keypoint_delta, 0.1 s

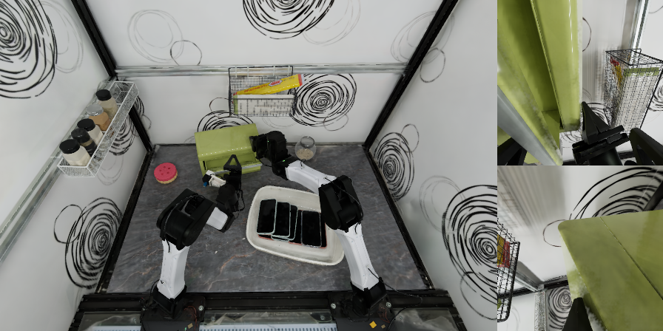R 14 692 729, -53 20 82, 4 98 -21, 0. L -57 716 601, 4 -12 99, 4 -99 -12, 94. Camera 887, 0 77 64, 100 0 0

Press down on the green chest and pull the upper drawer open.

R500509499501512499502511497 L501492488492495497498494502
